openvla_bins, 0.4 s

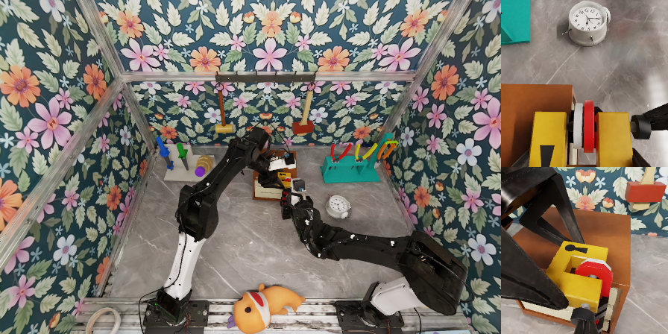R 142 95 846, -16 -56 81, 99 -14 10, 0. L 114 47 884, 71 48 52, -8 78 -62, 62. Camera 889, -1 -64 -77

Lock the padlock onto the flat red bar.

128 128 129 128 128 128 0 128 128 128 128 128 128 57
